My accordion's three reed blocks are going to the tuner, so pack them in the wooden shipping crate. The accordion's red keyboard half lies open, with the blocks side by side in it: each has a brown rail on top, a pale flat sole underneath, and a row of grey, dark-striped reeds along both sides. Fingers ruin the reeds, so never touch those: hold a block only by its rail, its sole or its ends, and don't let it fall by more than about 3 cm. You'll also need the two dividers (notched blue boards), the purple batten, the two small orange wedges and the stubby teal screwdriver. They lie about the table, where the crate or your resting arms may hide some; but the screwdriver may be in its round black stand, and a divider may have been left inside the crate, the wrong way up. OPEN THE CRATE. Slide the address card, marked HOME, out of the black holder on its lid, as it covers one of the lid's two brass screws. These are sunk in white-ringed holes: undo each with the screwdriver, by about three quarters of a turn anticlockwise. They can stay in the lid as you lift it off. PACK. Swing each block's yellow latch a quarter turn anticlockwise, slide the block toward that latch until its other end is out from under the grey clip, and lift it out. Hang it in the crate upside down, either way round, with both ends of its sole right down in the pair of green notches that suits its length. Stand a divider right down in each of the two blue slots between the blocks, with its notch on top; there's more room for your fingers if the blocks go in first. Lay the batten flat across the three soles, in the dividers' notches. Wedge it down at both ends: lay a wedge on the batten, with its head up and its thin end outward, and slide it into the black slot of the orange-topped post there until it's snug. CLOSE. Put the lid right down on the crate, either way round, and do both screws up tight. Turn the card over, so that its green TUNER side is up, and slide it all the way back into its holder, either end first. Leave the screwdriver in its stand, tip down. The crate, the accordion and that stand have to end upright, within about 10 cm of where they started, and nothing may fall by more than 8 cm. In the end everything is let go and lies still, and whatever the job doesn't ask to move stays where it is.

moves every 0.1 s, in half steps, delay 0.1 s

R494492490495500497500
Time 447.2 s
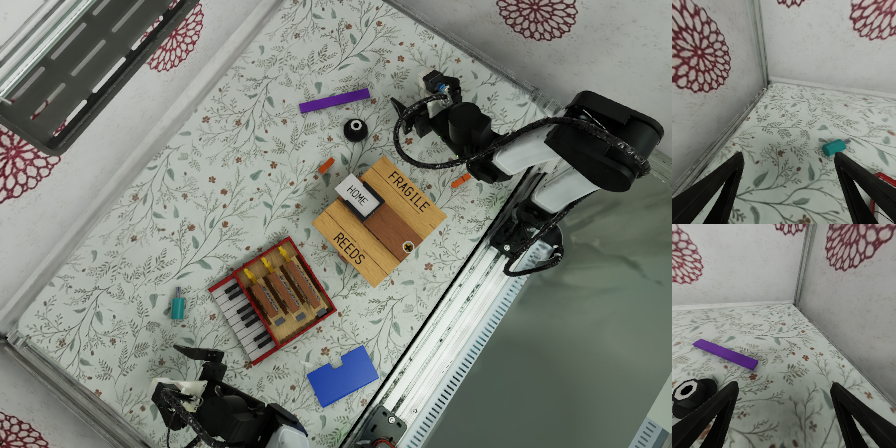C580 R543731365448531579582494556093 L421723218410529534534495594093

R487484482492498494500
R479474473488498492500
R474468472484500490500
R474476467477502485493
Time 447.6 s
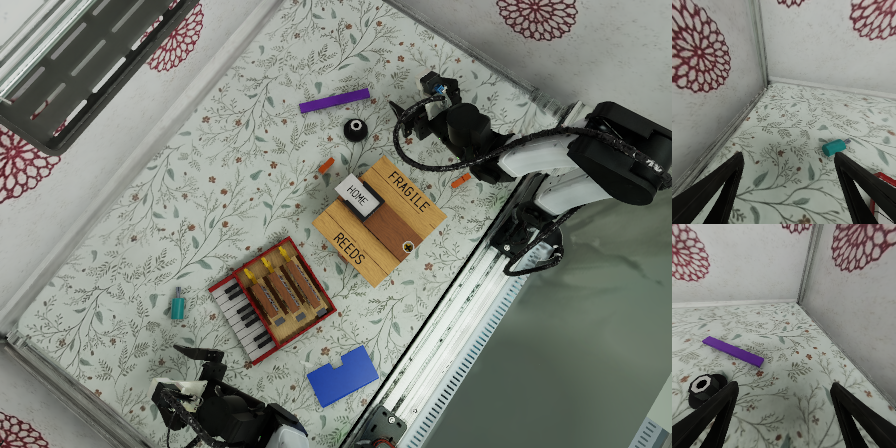C580 R540728362447535577581493559093 L421723218410529534534495594093

R479486463473504481493
R482494457470504478494
R484496453468504475500
R483492446467504473495
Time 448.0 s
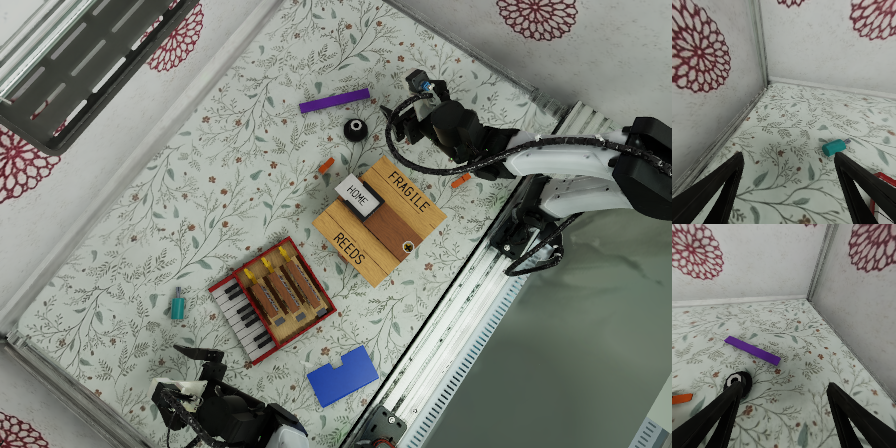C580 R534722355447546572579495561085 L421723218410529534534495594093

R480486443465504475500
R479486436464504473494
R481492432461506470500
R480504428459506464494
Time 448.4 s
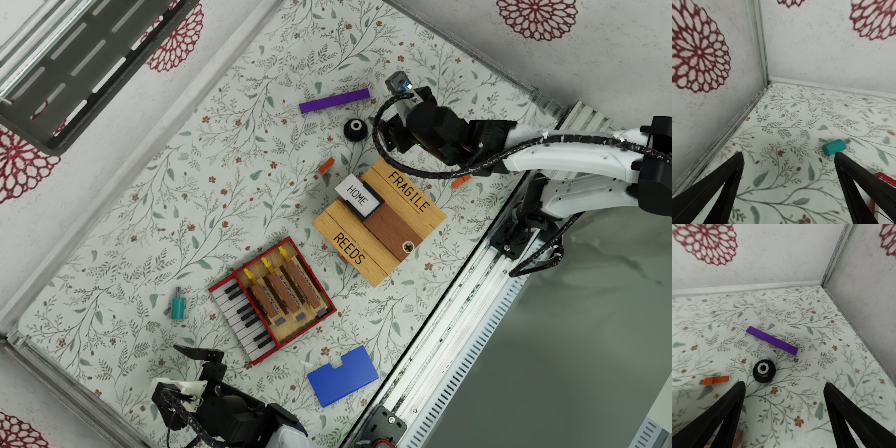C580 R527717346450560562576497564078 L421723218410529534534495594093

R483510425456504461495
R496514440464504467500
R495514436464504467495
R491516428461502467500
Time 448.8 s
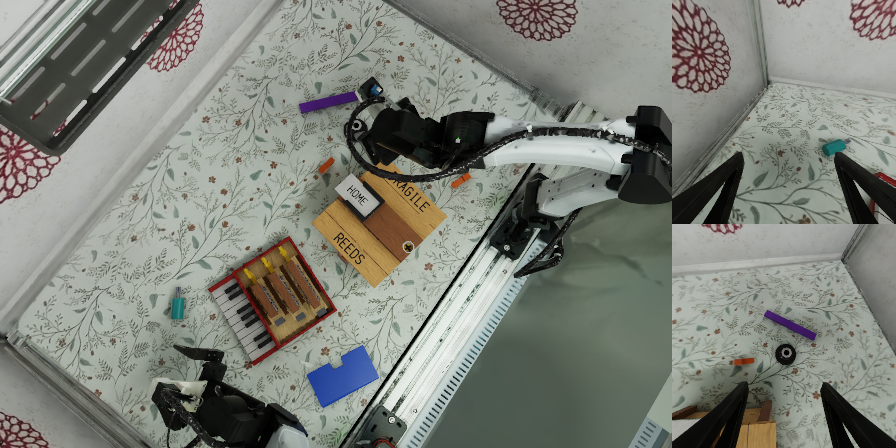C580 R520715335459576550576497565072 L421723218410529534534495594093

R487512435465502472500
R485514431462500472500
R487518427463500469500
R488516434467500473500
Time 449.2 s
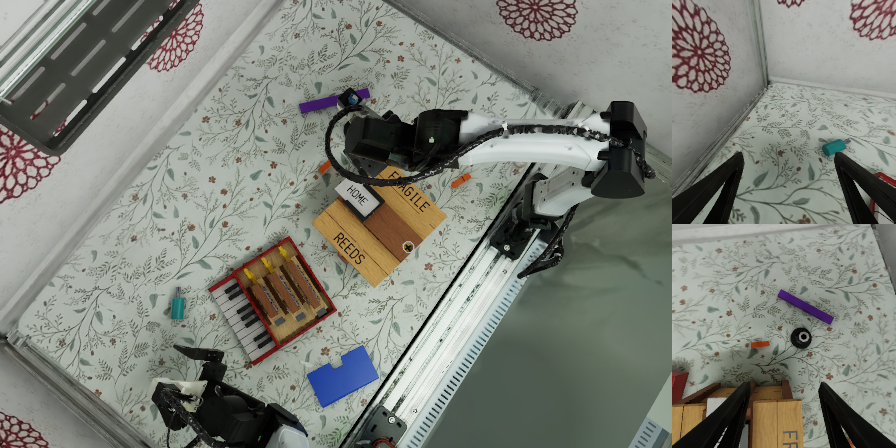C580 R515715326468587537575499567069 L421723218410529534534495594093

R494520434467500473493
R503520442469502474493
R497516447472502477500
R498516452476500478500
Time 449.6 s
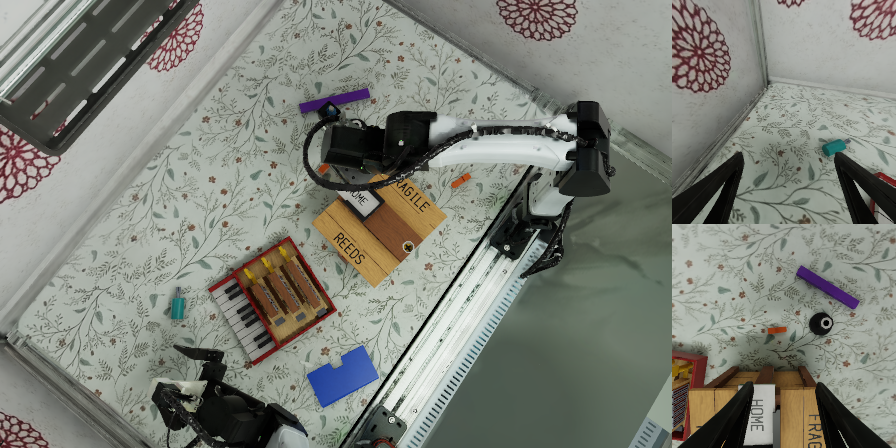C580 R510717318477594524574501568062 L421723218410529534534495594093

R505514459480500480500
R507510465483500483500
R508508469487502485500
R508508472488502486500
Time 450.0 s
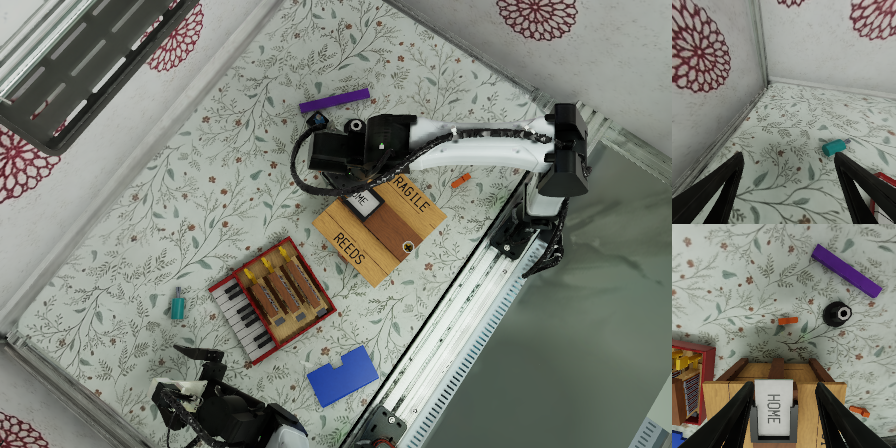C580 R508719313482597516573503568062 L421723218410529534534495594093

R506508474488502486500
R508510475488500486500
R507508478490500488500
R510506481491500489500
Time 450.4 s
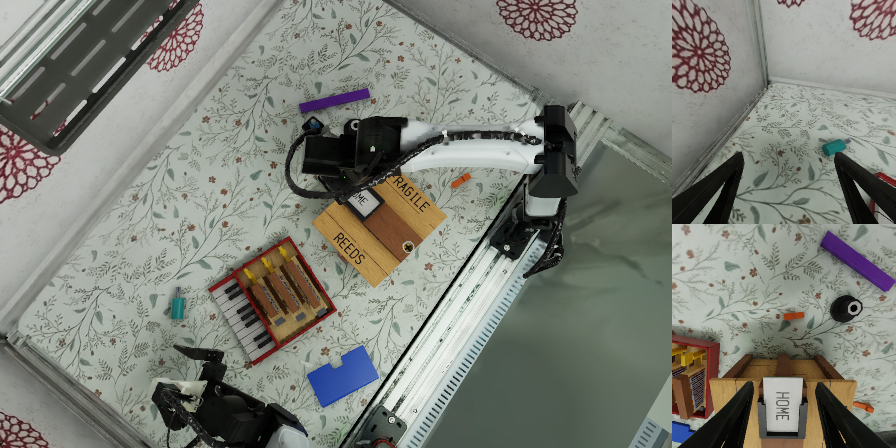C580 R507719310485598512573503568062 L421723218410529534534495594093

R511504485494502490500
R511502488495502491500
R512502490495502491500
R512502490496502493500
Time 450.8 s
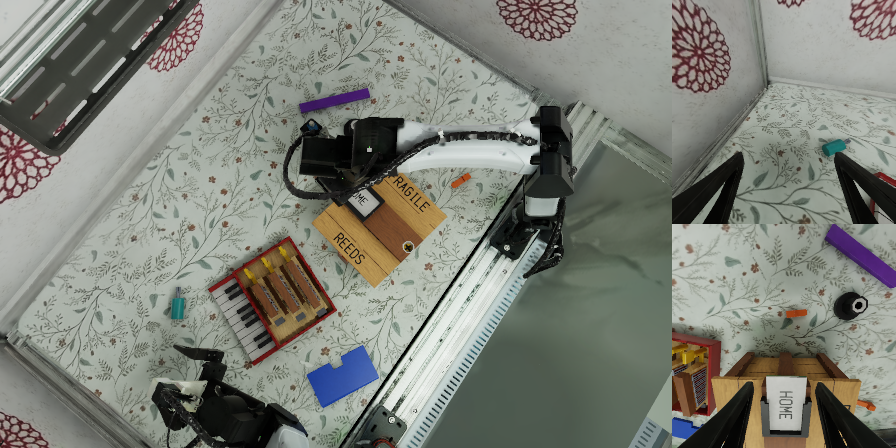C580 R506720309486598510573504568062 L421723218410529534534495594093

R513502491496502493500
R510502494498500494500
R507502496
R503500497
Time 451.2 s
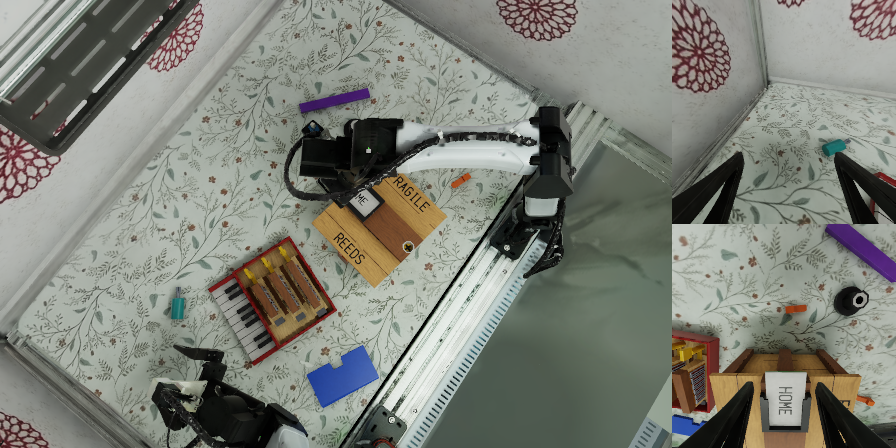C580 R508720308488599509574503568062 L421723218410529534534495594093

R502500499
hold
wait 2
R501508502500500500494
R501516502500500500494
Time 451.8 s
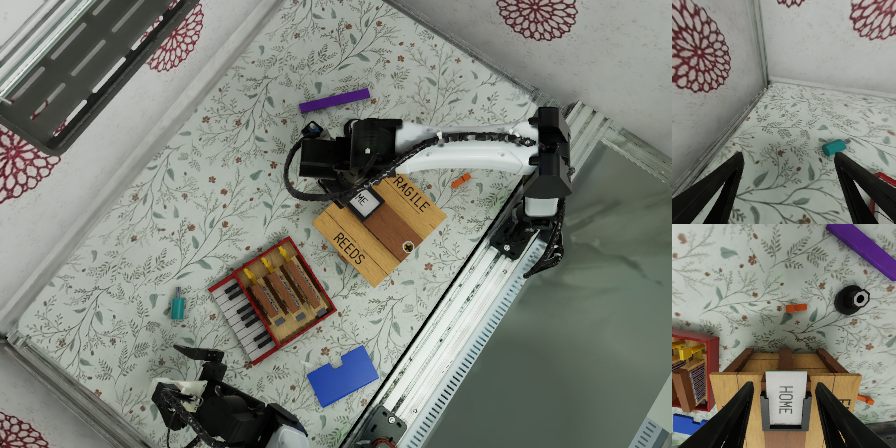C580 R508720308488599508574503568061 L421723218410529534534495594093

R504522502
R504526502
R503526503
R498524504
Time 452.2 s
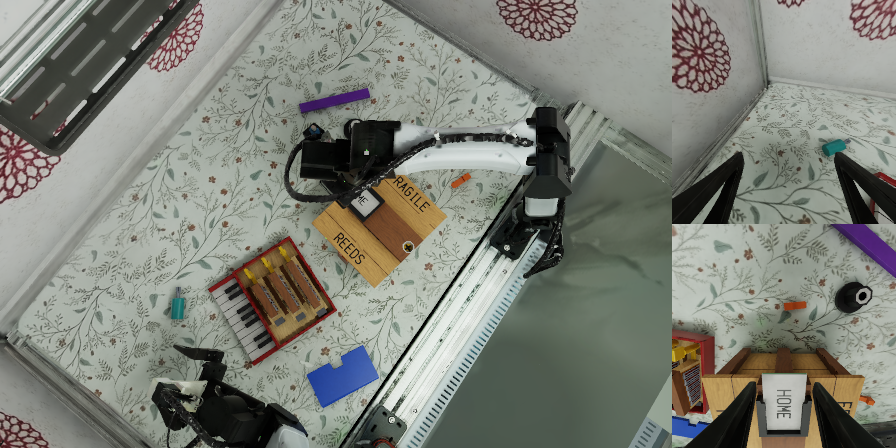C580 R508722308490599508574502568056 L421723218410529534534495594093

R497522503
R497514503
R497510503
R500510503
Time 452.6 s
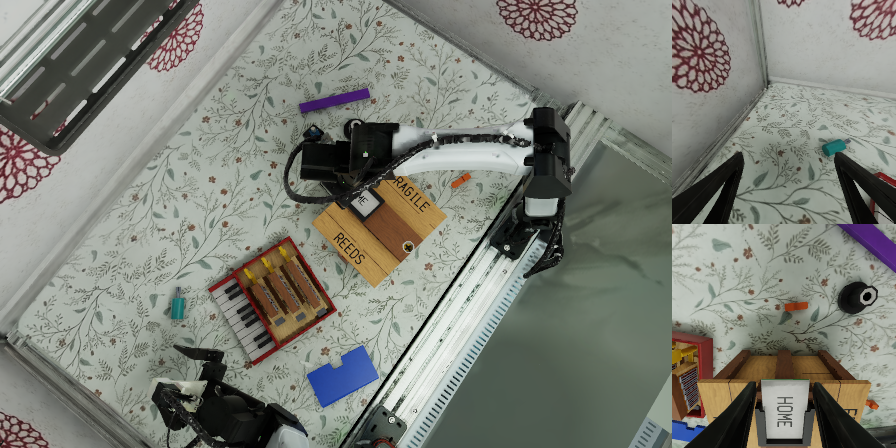C580 R508724308489599508574502568056 L421723218410529534534495594093

R503510503
R503510503
R503508503
R501504502
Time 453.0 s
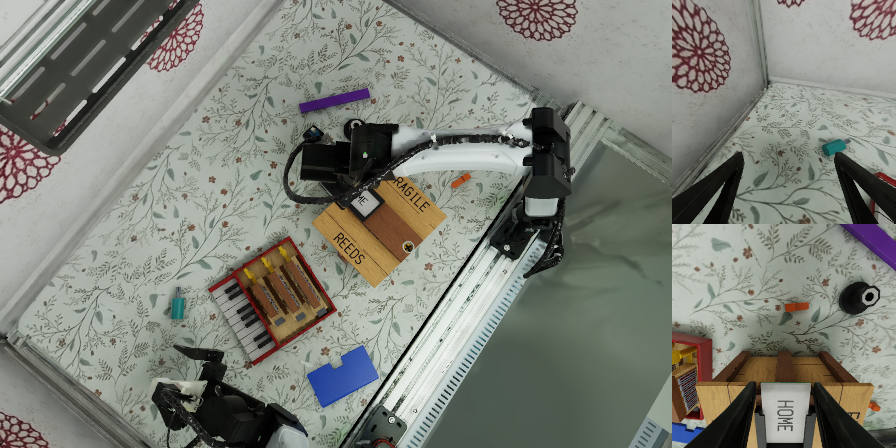C580 R508725308489599508574503568056 L421723218410529534534495594093

R503502500
R504500499
R506500500
R506500500
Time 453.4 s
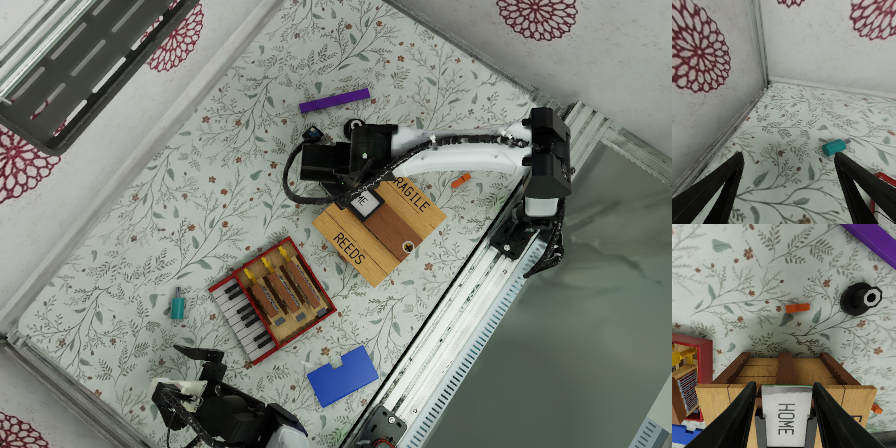C580 R507725308488599509574503568056 L421723218410529534534495594093

R506500500
R504498499
hold
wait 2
R503498500499498498488
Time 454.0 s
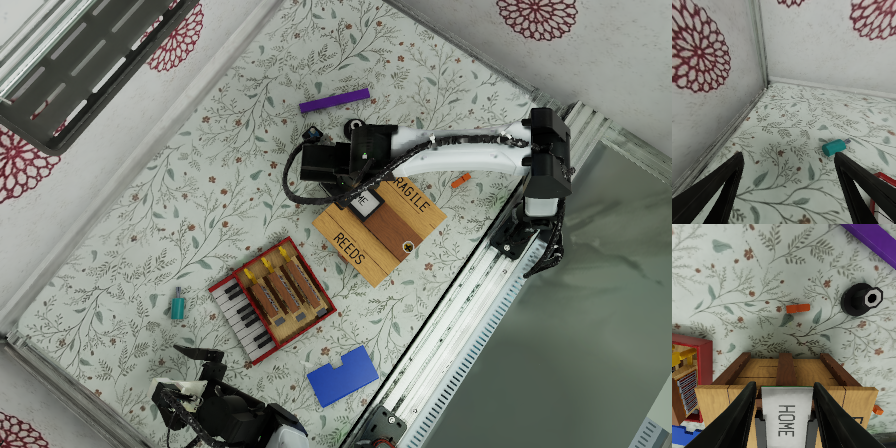C580 R507725308488599509573503568056 L421723218410529534534495594093

R503498500499498498488
R504498499499498498493
hold
hold
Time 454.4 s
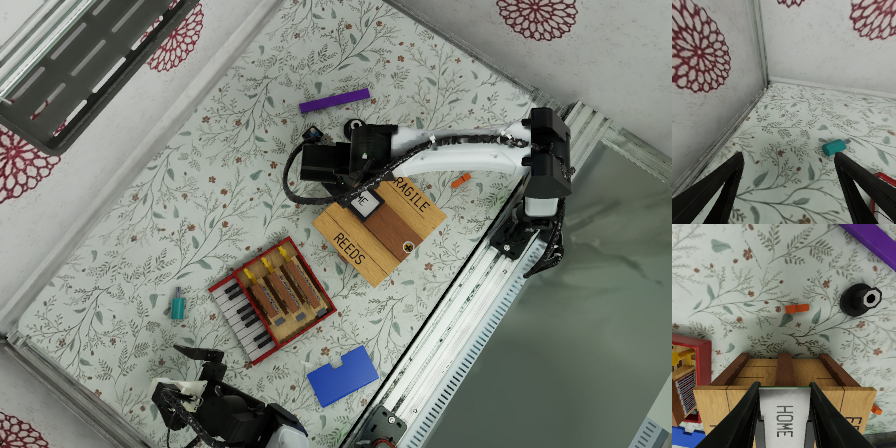C580 R507725308488599509573503568047 L421723218410529534534495594093

hold
R497498503500500500507
R494496505
R489496509
R486496515
R482496518
R476498521
R471498525
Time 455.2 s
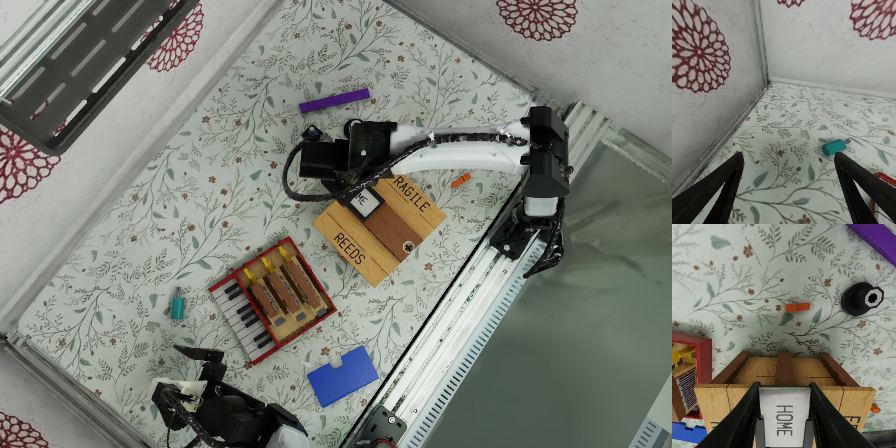C580 R508725308490599507573503569047 L421723218410529534534495594093

R467496529504502505500
R465496530505502506500
R464496531505502506500
R464496531505502506500
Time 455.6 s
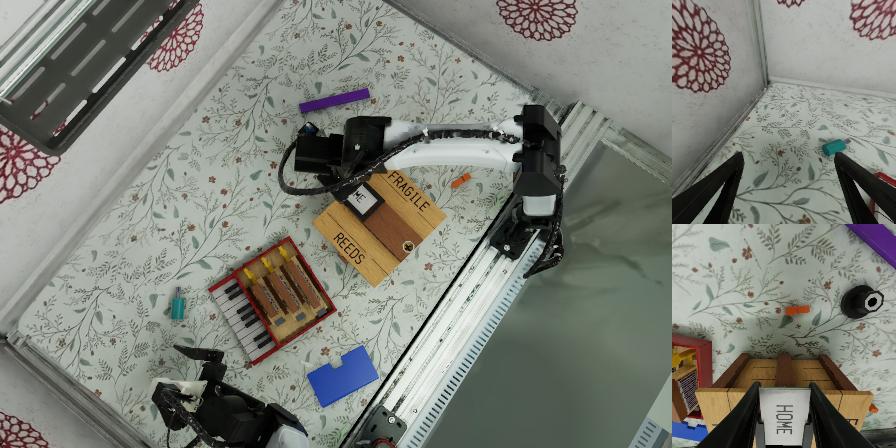C580 R506725310491599505573503568047 L421723218410529534534495594093

R462496533507502508500
R462496533507502508500
R462496533508502506500
R461496534508502506500
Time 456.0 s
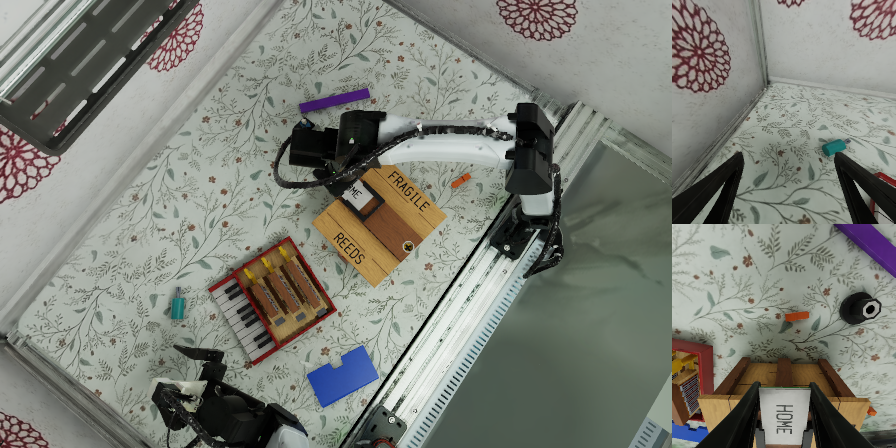C580 R504725312491600505573503568047 L421723218410529534534495594093

R462494535507502508500
R468496530507502508500
R467496529507502508500
R465496527507502508500
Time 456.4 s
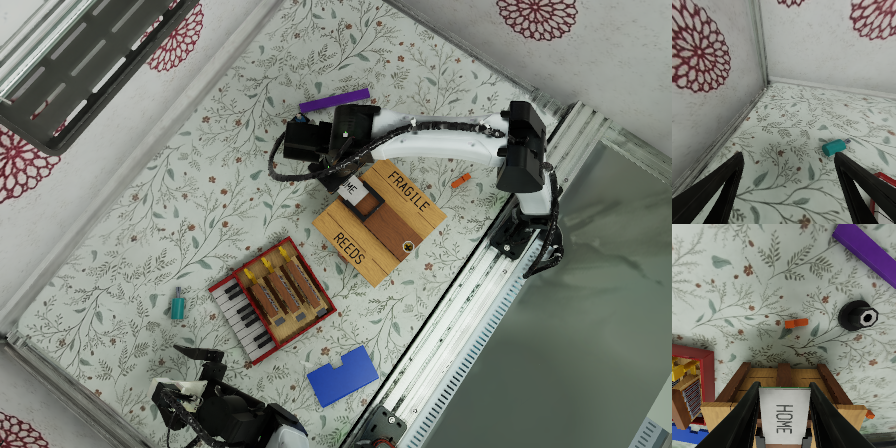C580 R502725314491600505573503568047 L421723218410529534534495594093

R467496529507502508500
R466494531507502508500
R465494530507502508500
R467494529508502509500
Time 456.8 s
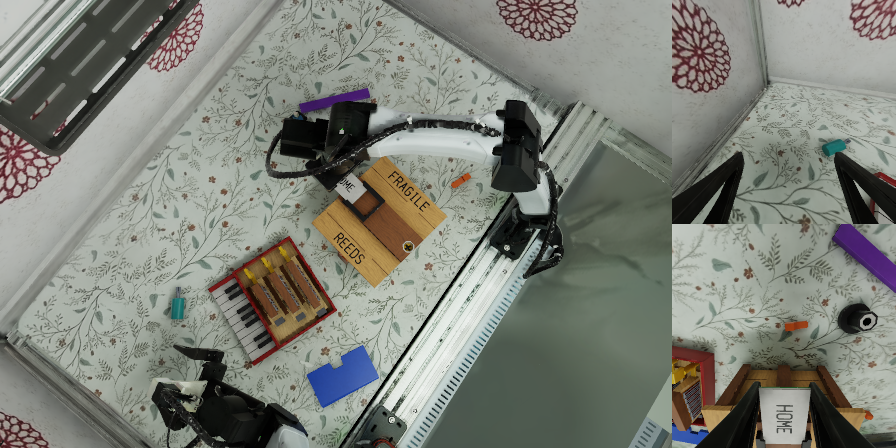C580 R501725315492600505573503569047 L421723218410529534534495594093

R470494526508502509500
R474494522508502509500
R474494522508502509500
R474494522508502509500
R474494522509502508500
R476494521508502506500
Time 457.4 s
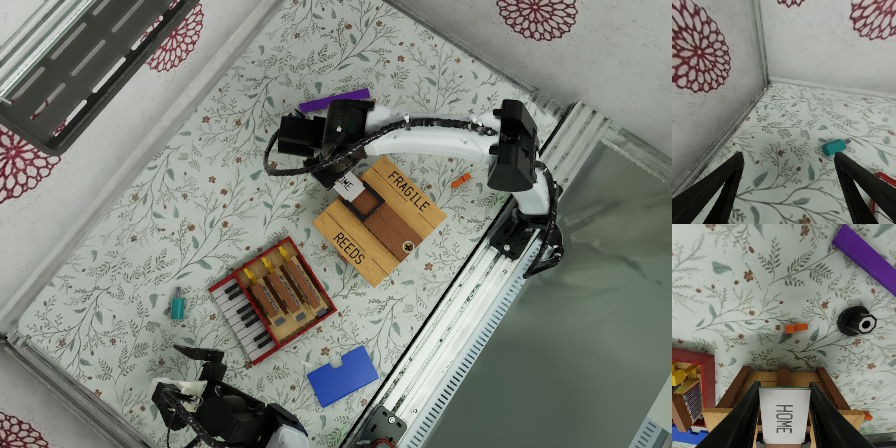C580 R500725316492600505573503569047 L421723218410529534534495594093

R480496517507502508500
R490506506
R499512498
R503512495
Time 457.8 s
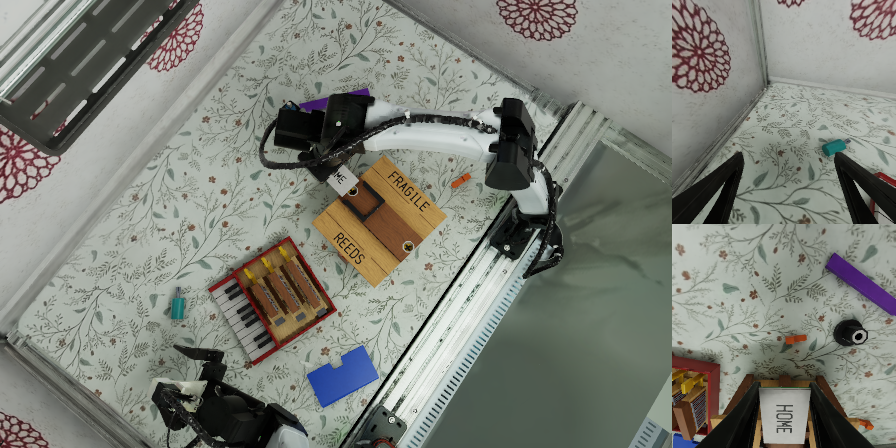C580 R497723319487599509573504568047 L421723218410529534534495594093

R506512495
R506510495
R505508493
R503504495
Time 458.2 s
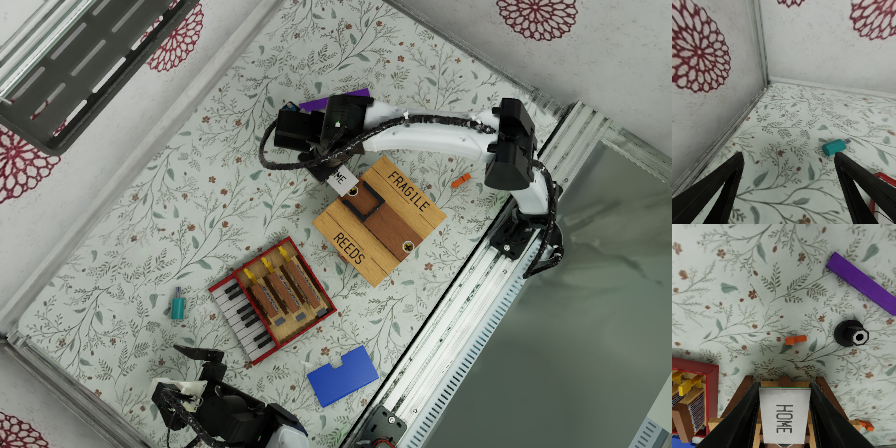C580 R497724319488599509573503568047 L421723218410529534534495594093

R503502497
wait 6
R498486501 L512496508505504493500
R495472507 L526490518508510488500
R490450498489500509500 L543482529515516477500
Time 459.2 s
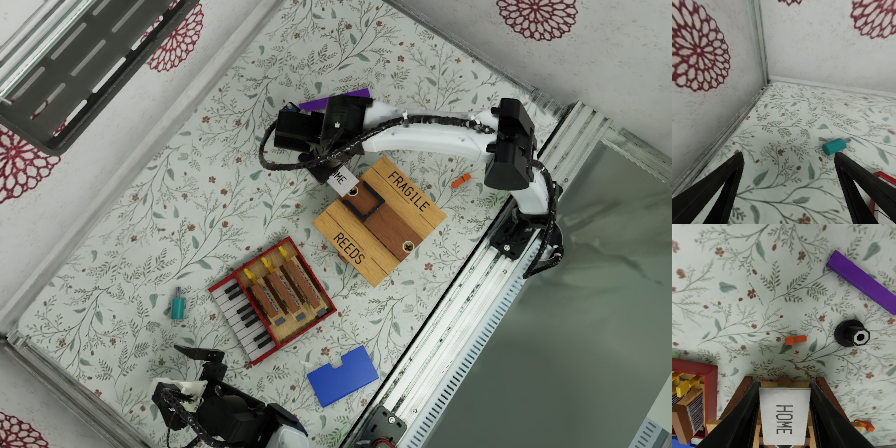C580 R497725319489599508573503568047 L421723218411530534534494594093

R487430488481500521500 L558472543521524472500
R489432478472502532500 L568474552524528466494
R488428468467502544500 L572478557524530461494
R487426461463502553500 L575478560526532457494
